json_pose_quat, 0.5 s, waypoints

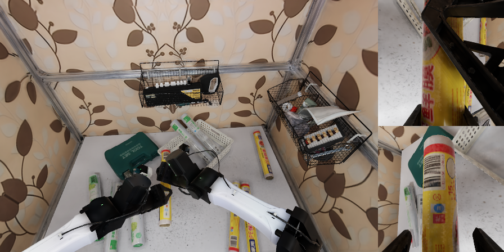R 333 18 219, 56 50 -66, -2 -79 -62, 74. L 254 22 212, 49 -55 -67, 0 -77 63, 39. Camera -55 -57 869, 70 -3 -72, -7 -100 -2
{"right": {"position": [0.333, 0.018, 0.219], "rotation": [0.310, -0.905, 0.103, -0.273], "gripper": 0.074}, "left": {"position": [0.254, 0.022, 0.212], "rotation": [0.326, 0.910, 0.085, 0.240], "gripper": 0.039}}

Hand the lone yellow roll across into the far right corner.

{"right": {"position": [0.339, 0.025, 0.214], "rotation": [0.315, -0.902, 0.105, -0.277], "gripper": 0.035}, "left": {"rotation": [0.326, 0.911, 0.086, 0.238], "gripper": 0.028}}
